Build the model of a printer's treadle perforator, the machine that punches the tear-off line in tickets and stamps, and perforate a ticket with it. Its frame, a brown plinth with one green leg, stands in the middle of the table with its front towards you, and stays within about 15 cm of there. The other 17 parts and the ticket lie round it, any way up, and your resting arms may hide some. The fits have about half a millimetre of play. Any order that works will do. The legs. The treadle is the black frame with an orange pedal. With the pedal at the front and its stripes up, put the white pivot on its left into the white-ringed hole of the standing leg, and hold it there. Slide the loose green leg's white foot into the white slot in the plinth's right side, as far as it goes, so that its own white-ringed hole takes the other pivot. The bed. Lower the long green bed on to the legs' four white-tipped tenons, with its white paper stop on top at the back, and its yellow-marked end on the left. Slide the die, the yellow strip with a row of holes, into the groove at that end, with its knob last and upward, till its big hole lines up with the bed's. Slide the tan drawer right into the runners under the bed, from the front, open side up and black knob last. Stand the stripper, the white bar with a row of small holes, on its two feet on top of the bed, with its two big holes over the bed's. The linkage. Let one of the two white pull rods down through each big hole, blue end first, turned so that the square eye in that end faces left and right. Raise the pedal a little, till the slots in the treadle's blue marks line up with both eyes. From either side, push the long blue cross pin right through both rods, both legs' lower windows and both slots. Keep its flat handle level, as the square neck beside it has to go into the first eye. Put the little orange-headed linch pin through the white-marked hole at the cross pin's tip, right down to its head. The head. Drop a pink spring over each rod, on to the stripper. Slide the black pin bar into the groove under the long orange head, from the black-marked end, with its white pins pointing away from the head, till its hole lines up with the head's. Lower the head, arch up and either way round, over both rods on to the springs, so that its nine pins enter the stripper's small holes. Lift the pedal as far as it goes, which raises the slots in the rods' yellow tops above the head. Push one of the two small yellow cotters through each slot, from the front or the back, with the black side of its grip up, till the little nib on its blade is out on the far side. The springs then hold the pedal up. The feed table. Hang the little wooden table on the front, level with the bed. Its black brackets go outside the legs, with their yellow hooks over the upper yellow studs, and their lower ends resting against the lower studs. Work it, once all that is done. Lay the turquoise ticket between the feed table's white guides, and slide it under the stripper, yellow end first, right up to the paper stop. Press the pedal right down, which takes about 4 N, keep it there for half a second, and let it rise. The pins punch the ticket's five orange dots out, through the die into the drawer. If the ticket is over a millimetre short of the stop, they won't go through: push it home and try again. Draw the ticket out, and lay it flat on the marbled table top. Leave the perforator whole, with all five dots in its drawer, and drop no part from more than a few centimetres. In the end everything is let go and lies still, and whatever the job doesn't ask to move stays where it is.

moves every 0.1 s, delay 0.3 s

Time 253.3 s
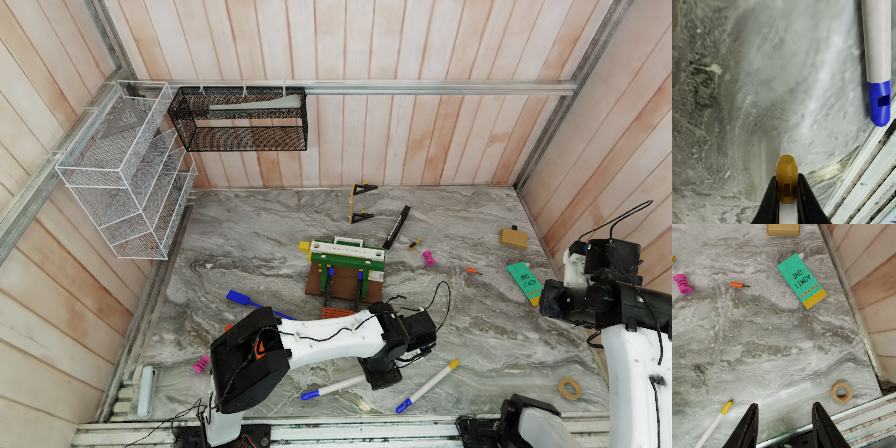C550 R611663336516588545595499468038 L524709315500600500530500405013

L499503499
L499503499
L499503499
L499503500
L499503500
R490499511501495504500 L496492509506501502490
R480498522502489508500 L493480518512502504490
R466496538503480512500 L496462535521501501490
R457494550505475514500 L503444550529501497490
R448493556506471515500 L524426563535497483490
R443494557506469515500 L539415571538494473490
R437494553507469515500 L543410575539490467490
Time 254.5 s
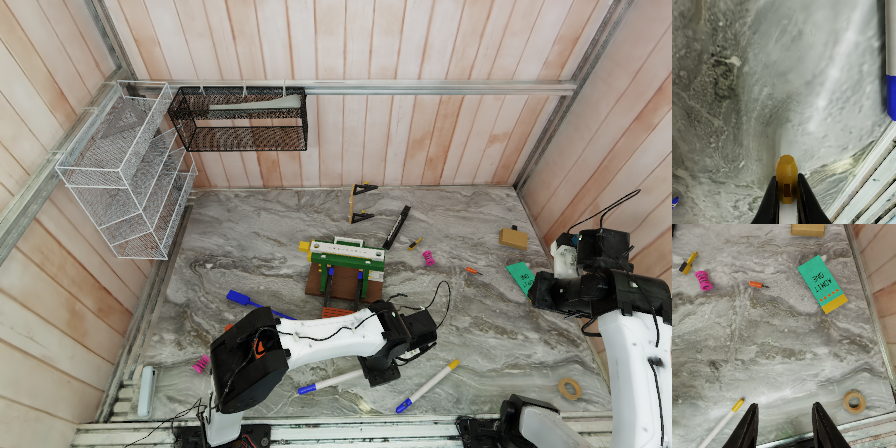C550 R605663343504589545598506479038 L523706318496600508529509405013

R434494550507469515500 L543407576540487464490
R431497544506469515500 L536403573539484463490
R430499541505470515500 L530396572539482461490
R430503535505471514500 L522386570539479457490
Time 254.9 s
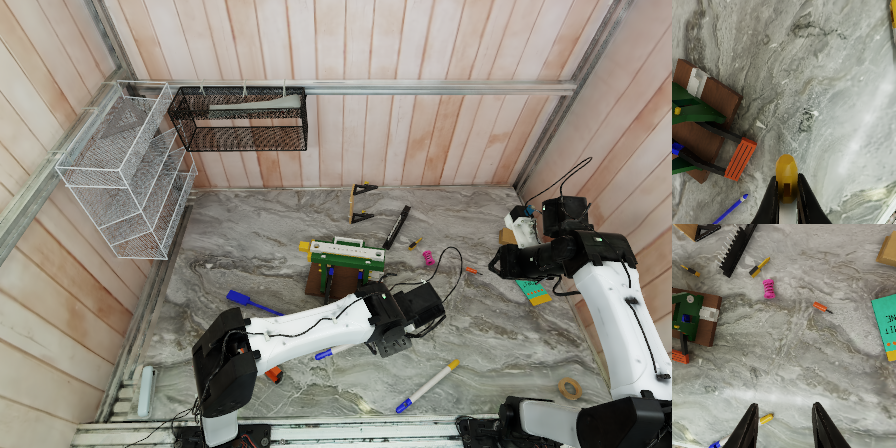C550 R588664360478588543597520509038 L532687335516591538538530412013

R431506531504472512500 L514377568540477454490
R436506523504475512500 L503373562539475451490
R441505519504477511500 L494372556537474449490
R452503511503482511500 L484382547533475449490
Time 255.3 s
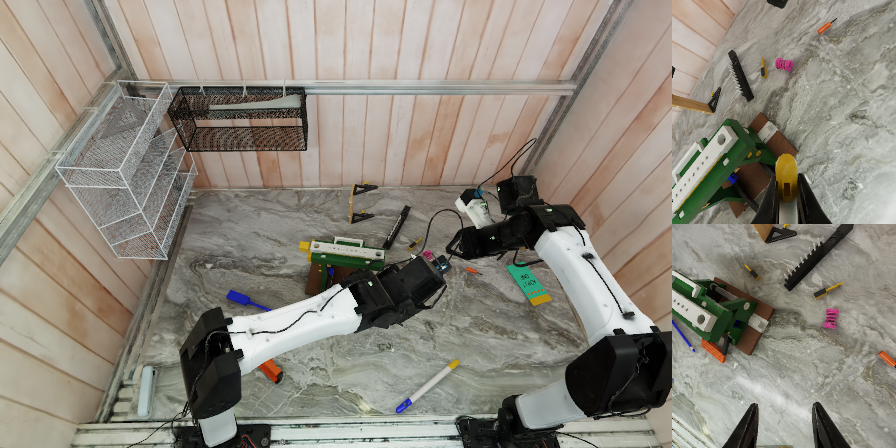C550 R567667373455583534587532537038 L540668354531568566559540430013

R459500508503484510500 L475392539530476451490
R474498503502489508500 L469410531527478455490
R485495501502493506500 L466422525524480458490
R492495499501496504500 L467449519518482468490
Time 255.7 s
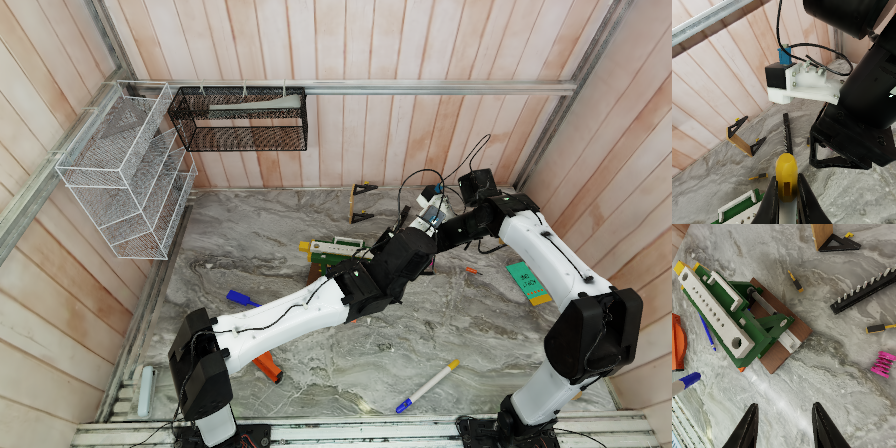C550 R550671379442578524574538555038 L540643369535533588584530455013

R495495499500497503500 L469470514513484476490
R496496499500498503500 L476482509510488481490
R496497498500498503500 L481487506509491484490
R497499498499498502500 L486490505508494486490
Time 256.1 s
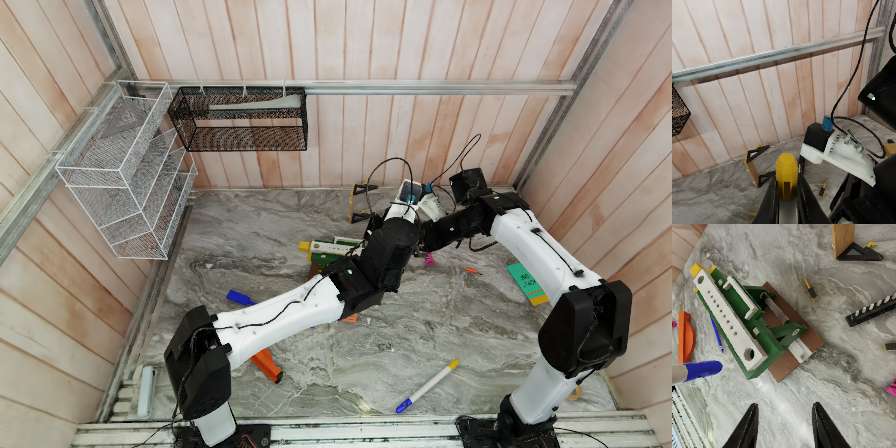C550 R546671380439576522570539560038 L534633378524511596596513474013

R498500498 L489495504508495487490
L491490503507496489490
L492485503506496490490
L493485503505497492490
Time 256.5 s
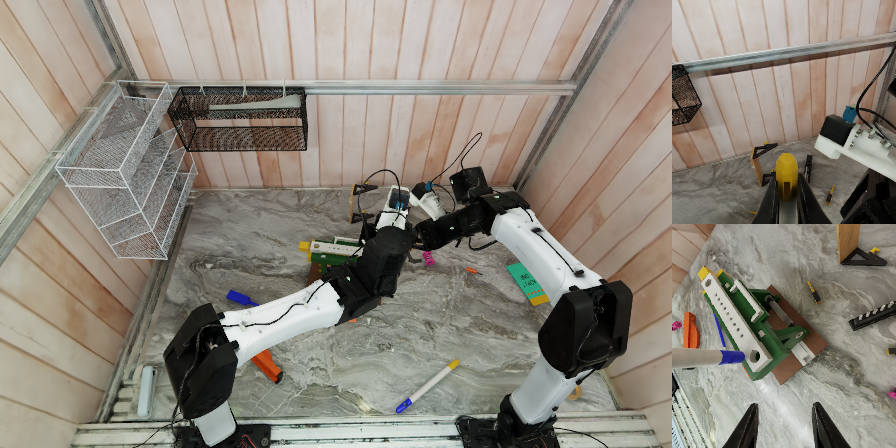C550 R545670380437574521568540561038 L531637380519508598598509481013

L494485503505497492490
L494485503505497492490
L494486503504497493490
L495487502504498493490
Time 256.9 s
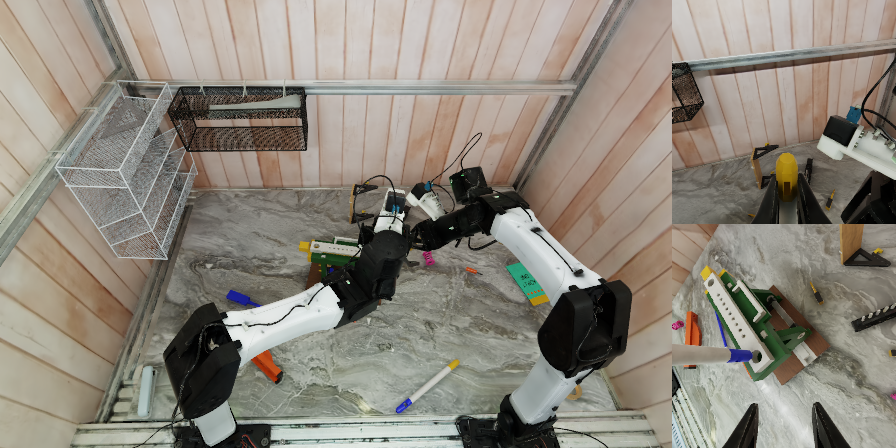C550 R545670380436574521567541562038 L530638380518505598598506482013

L497489501503499494490
L498491500503499496490
L499494500
L500497500
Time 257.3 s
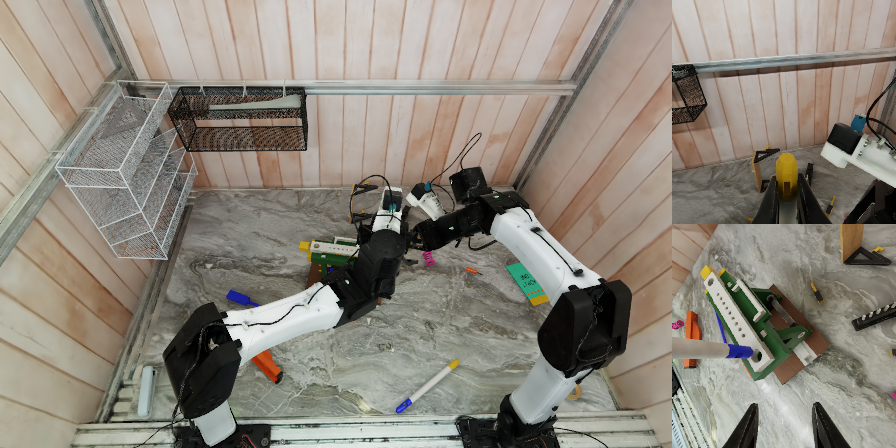C550 R545670380436574521567541561038 L529636380516503599599503484013

hold
hold
hold
hold
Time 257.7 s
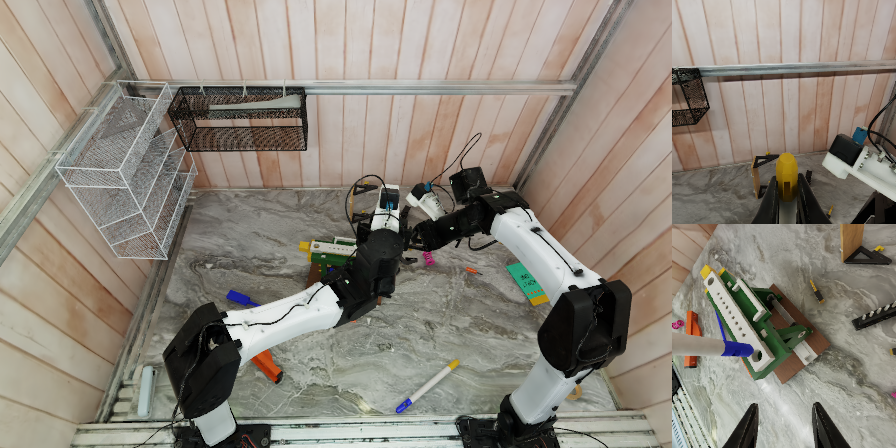C550 R545670380436574520567541561038 L529634381515500599599499485013

L502503498499501501490
L503505497
L504506496
L504509496
L503510496
L502509497
L503505497
L503502497
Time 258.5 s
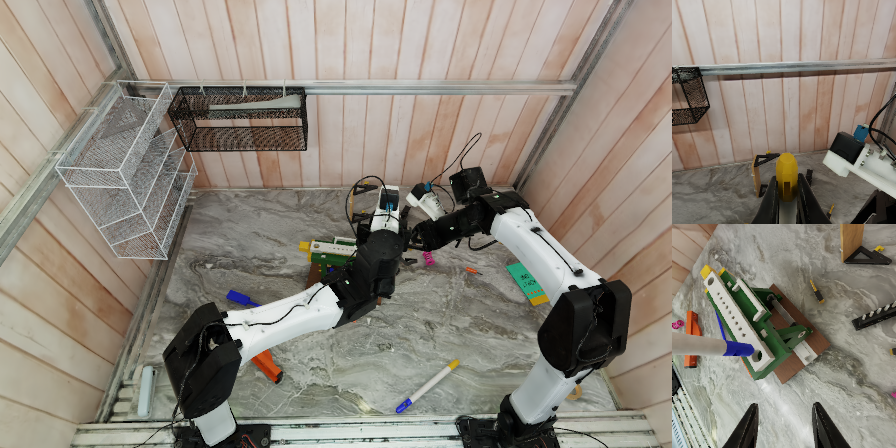C550 R545670380436574520567541561038 L528635381515500599599500485013

L504502497
L504502497
L504502497
L503502497
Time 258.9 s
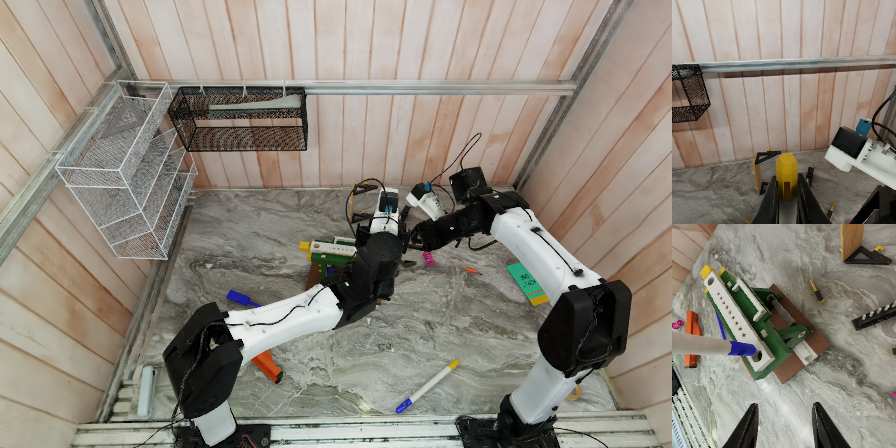C550 R545670380436574520567541561038 L528636380514501599599500486013

L502503499
L501502500
hold
hold
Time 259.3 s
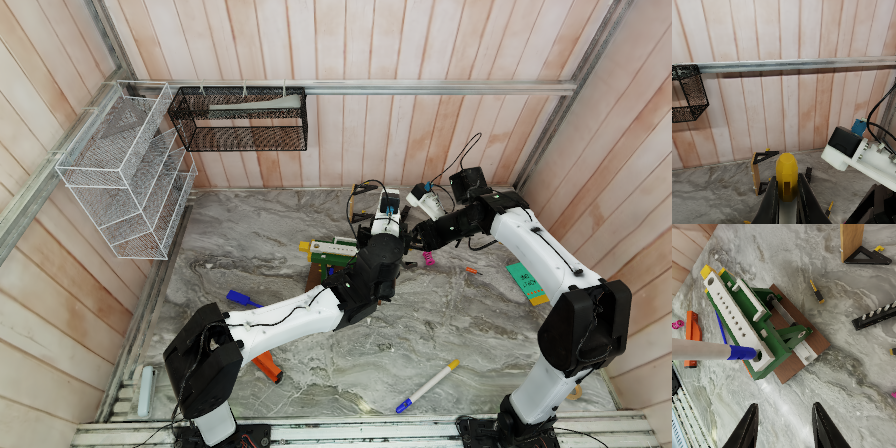C550 R545670380436574520567541561038 L529636380515500599599500485013

L499503501
L498505503
L498506503499500500490
L499506503
L500507502
L500509501
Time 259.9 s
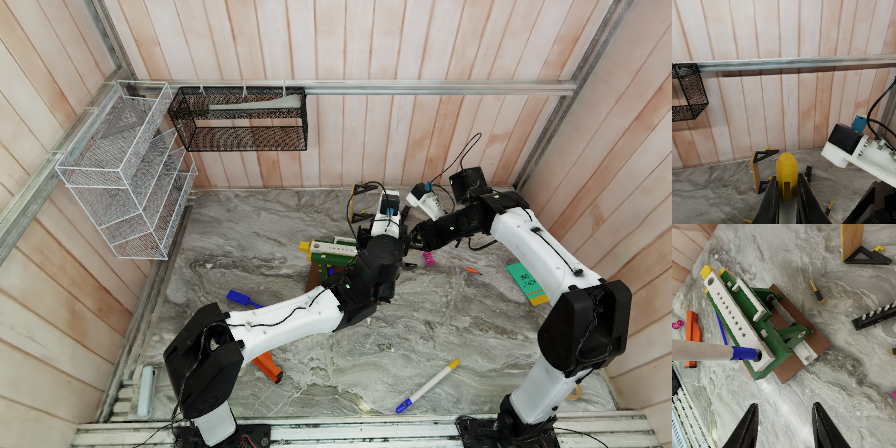C550 R545670380436574520567541561038 L529637380515501599599500485013

L501510501
L501510502
L501507502
L500504502
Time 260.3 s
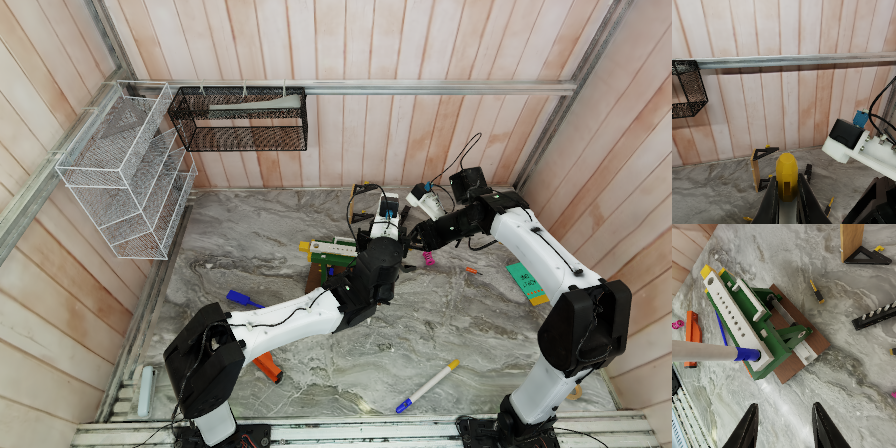C550 R545670380436574520567541561039 L529639379515501599599500485013

hold
hold
hold
hold
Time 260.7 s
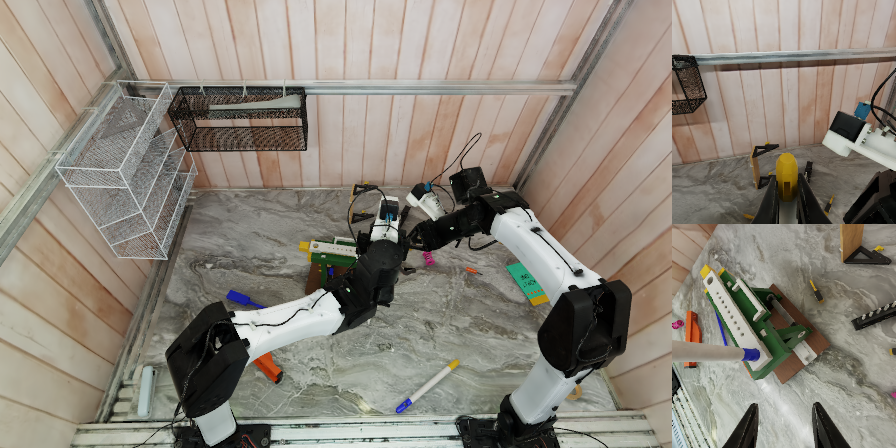C550 R545670380436574520567541561039 L529641380515501599599501485013

L501508500
L502515498
L502526499
L502532500
L501536501
L501536501
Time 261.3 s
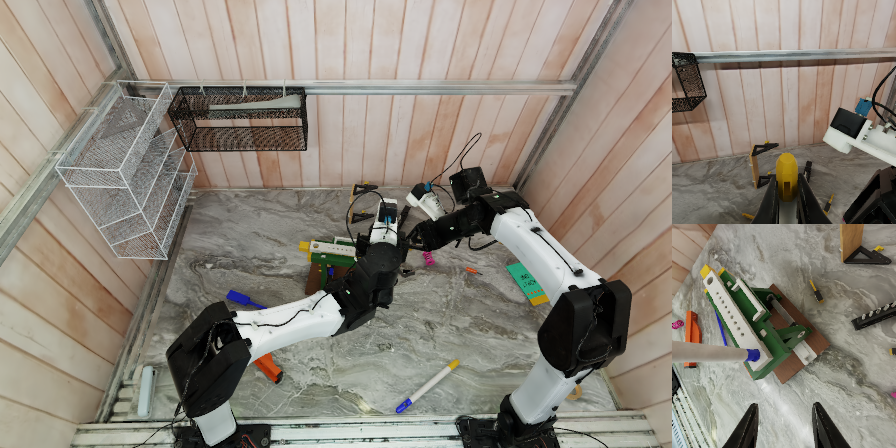C550 R545670380436574520568541561038 L529644379515501599599500485013

L501533500
L500530500
L500520500
L500516501
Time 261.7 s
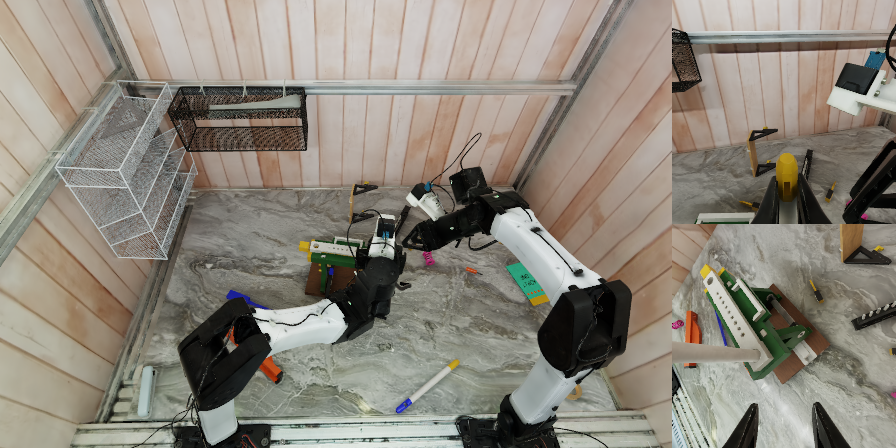C550 R545670380436574520568541561038 L529656379515502599599500485013

L500513500
L500514500
L500513500
L500509501
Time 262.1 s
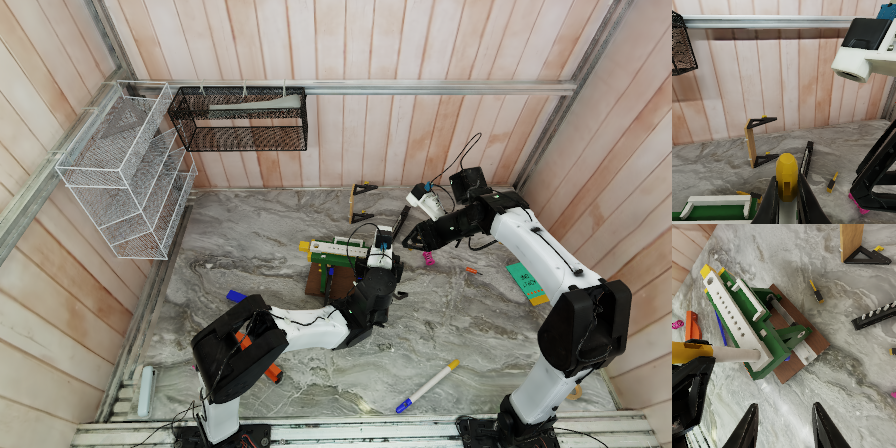C550 R545670380436574520568541561039 L529664379515502599599500485013

L501507500
L501507500
L501508500
L500510501
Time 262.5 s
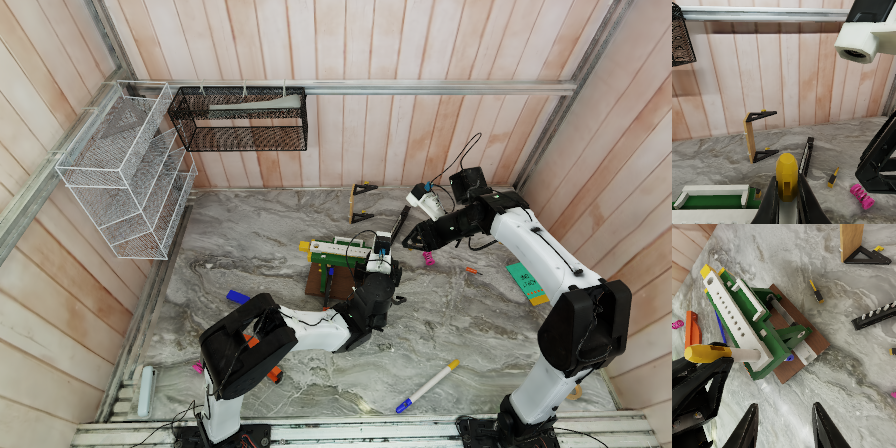C550 R545670380436574520568541561039 L529668379515502599599500485013

L501508501
L501505500
L501502500
hold
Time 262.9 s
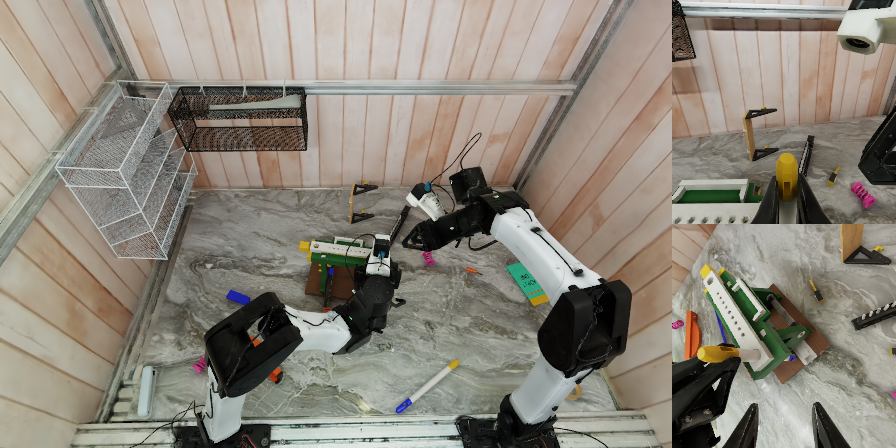C550 R545670380436574520568541561039 L529671379515501599599499485013

hold
hold
hold
hold
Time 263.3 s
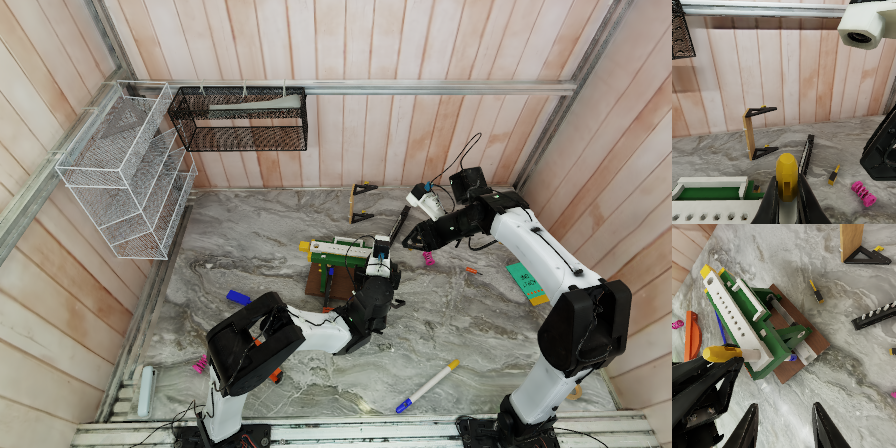C550 R545670380436574520568541561039 L529671379515501599599499485013

hold
L499503501
L497505503
L498505502
L499504502499501501514
L498501502499500501512
L498500502499500500510
L498500502
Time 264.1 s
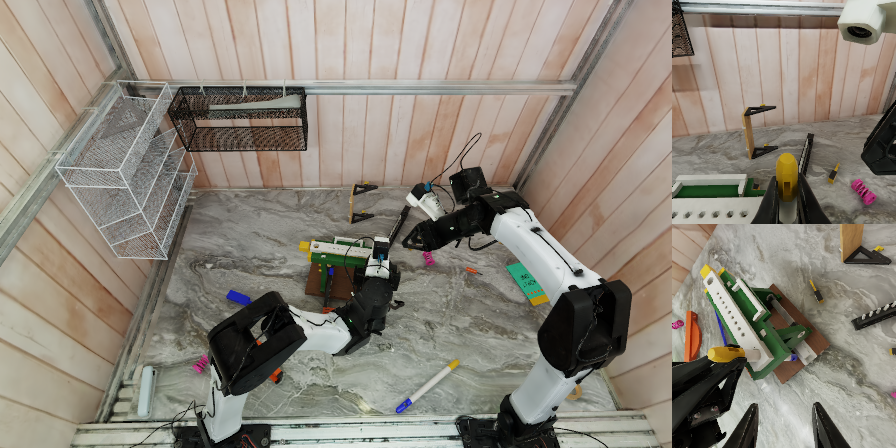C550 R545670380436574520568541561039 L529672379516501599599499484013

L498500502
L498500502
L498501501
hold
hold
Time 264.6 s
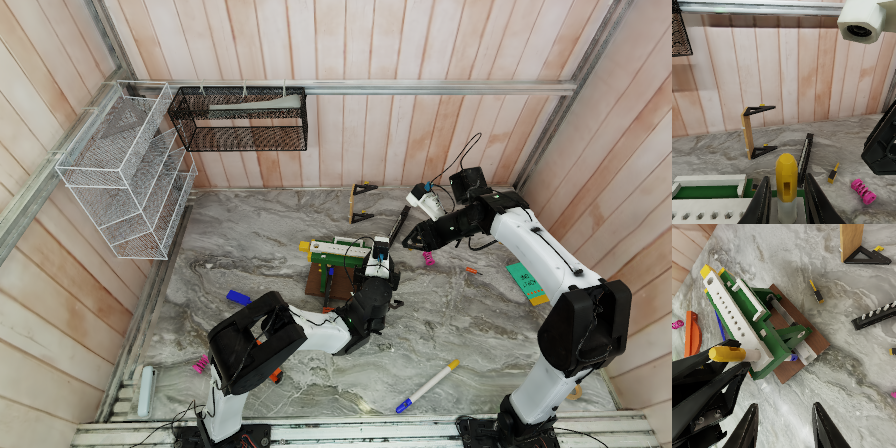C550 R545670380436574520568541561039 L529672380516501599599499484025

hold
hold
L500497500
L500497500
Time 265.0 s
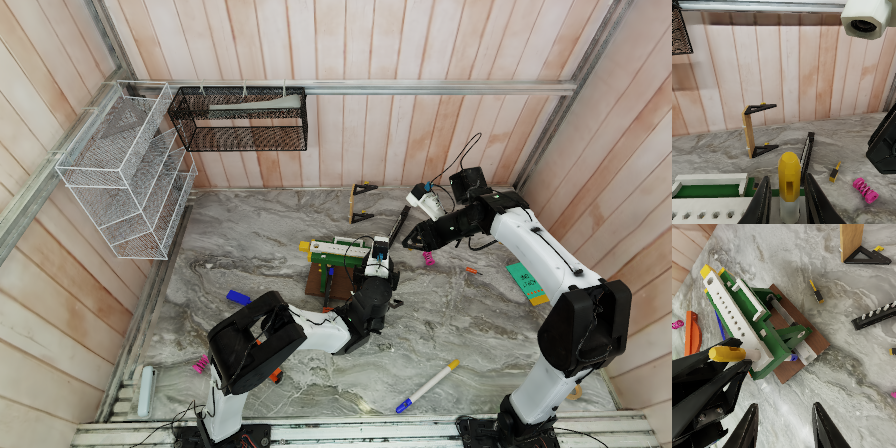C550 R545670380436574520568541561039 L528673380516502599599500484025

L500497500
L500497500
L500497500
L500497500
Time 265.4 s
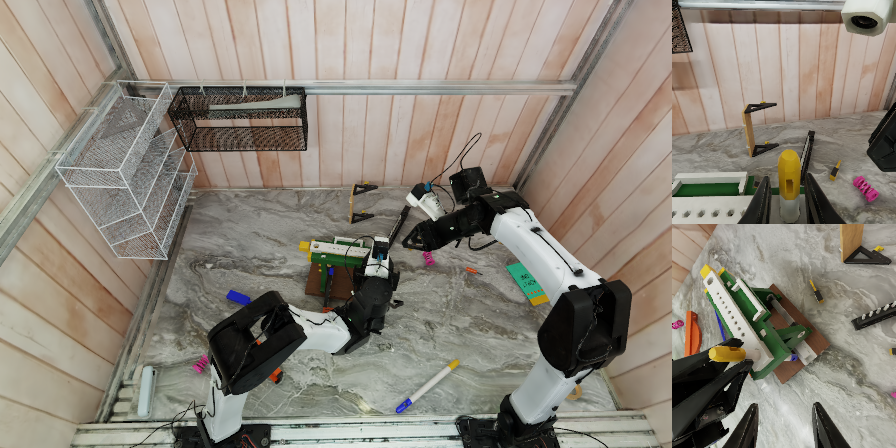C550 R545670380436574520568541561039 L528674380516503599599500484025

L500497500
L500497500
L500497500
L500497500
R503502491488512502500 L500498490
R507503481475525503500 L500499480501501500500
R511506465466533502500 L498500473
R515506449461536499500 L497500470
R515506438461536497500 L497498479
R516508433462537495500 L495497489501498498500
R516516429461538493500 L495496496501497498500
